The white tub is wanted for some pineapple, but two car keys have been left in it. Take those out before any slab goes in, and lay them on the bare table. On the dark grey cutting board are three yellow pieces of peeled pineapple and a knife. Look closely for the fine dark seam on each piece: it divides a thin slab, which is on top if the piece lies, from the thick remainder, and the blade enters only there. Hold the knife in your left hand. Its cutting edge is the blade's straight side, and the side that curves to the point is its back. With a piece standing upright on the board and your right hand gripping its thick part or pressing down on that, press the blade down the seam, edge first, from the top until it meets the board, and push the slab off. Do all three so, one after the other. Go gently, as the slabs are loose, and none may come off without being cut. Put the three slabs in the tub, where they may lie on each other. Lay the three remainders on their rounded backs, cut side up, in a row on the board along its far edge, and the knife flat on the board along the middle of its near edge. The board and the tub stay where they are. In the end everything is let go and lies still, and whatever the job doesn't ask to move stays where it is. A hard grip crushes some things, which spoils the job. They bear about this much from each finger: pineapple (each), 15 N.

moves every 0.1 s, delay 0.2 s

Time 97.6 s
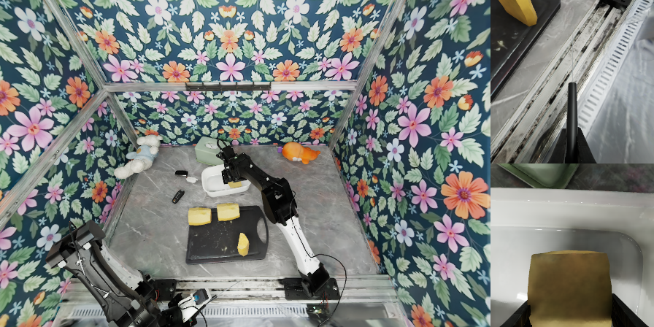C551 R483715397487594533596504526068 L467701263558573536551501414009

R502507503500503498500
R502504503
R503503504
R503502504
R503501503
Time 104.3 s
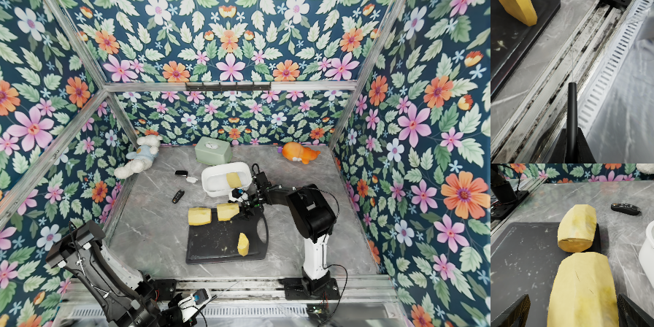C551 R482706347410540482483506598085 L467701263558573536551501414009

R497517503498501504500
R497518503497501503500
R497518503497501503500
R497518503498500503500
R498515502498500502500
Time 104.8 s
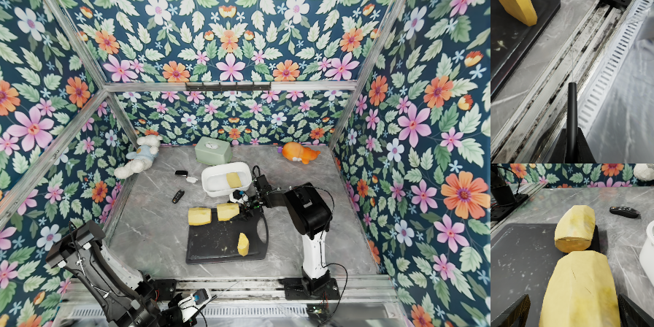C551 R481709348408535482483504598085 L467701263558573536551501414009

R499513502
R499510502
R499511501
R500511501497501500500
R500512501497501500500
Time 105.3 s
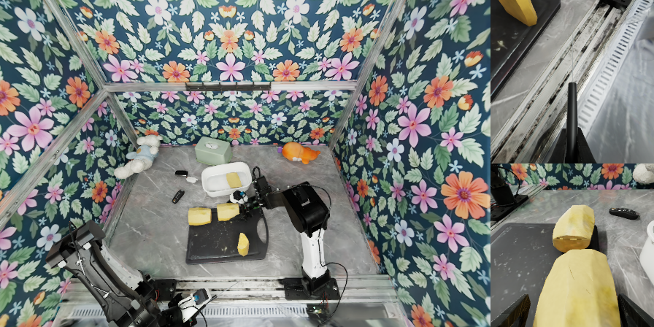C551 R481710348407533482482503598085 L467701263558573536551501414009

R500511500497501499500
R500506500
hold
hold
hold
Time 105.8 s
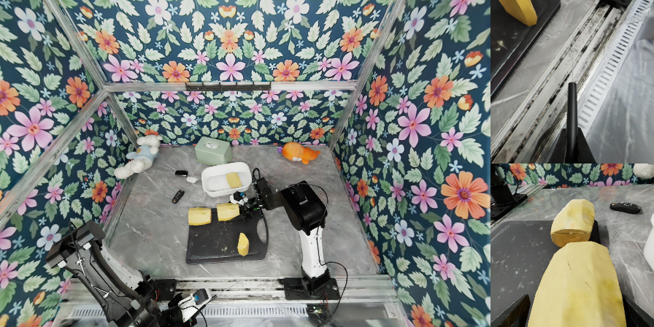C551 R481713348407533482483506598085 L467701263558573536551501414009

hold
R500501500500500500495
R500501500500500500495
R500501500500500500495
R500501500500500500495
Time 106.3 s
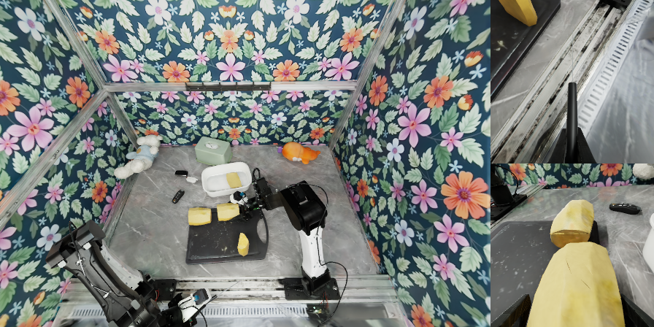C551 R481713348407533482483506598083 L467701263558573536551501414009

R500501500500500500495
R500501500500500500495
R500501500500500500495
R500501500500500500495
R500501500499500500495
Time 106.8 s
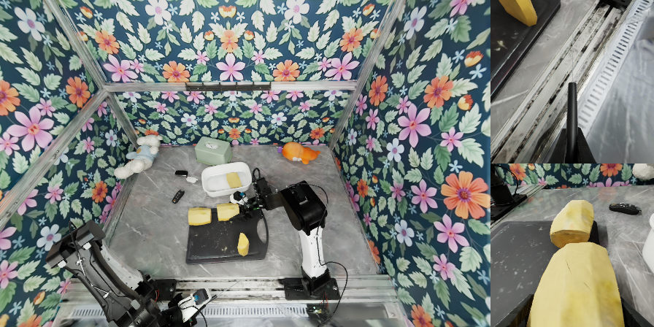C551 R481713348407532482483506598073 L467701263558573536551501414009

R500501499499500500495
R500501499499500499495
R500501499499500499495
R500501499499500499495
hold
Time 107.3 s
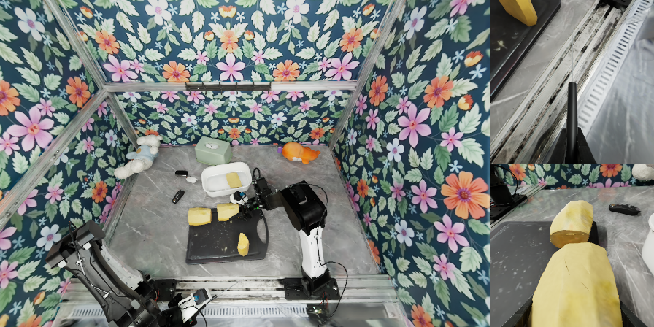C551 R481713348407532482483505598066 L467701263558573536551501414009

hold
R501477499503498492508
R501454499507496485500
R502440499512494480500
R500432497517492479500
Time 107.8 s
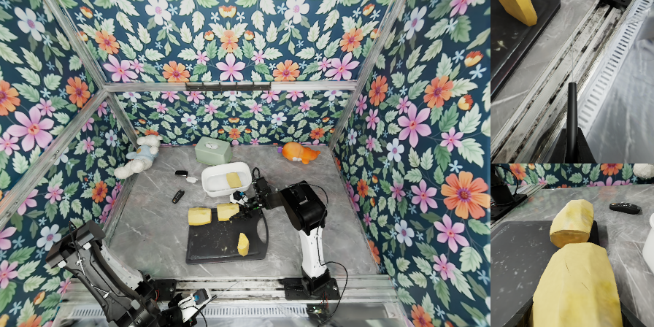C551 R481712348408536481483508598066 L467701263558573536551501414009

R499442492518490480500
R500459487517490479500
R502473486516491478500
R502477488518492478500
R501474492520492480500
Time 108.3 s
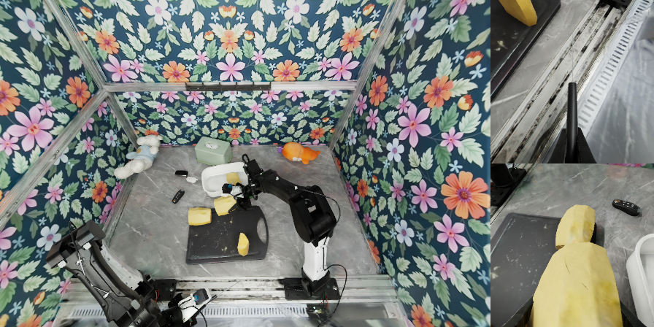C551 R480697348424563481476500597066 L467701263558573536551501414009

R499471496522492481500
R499469499523492482500
R498469500524492483500
R499472500524492483500
R499474501523492482500
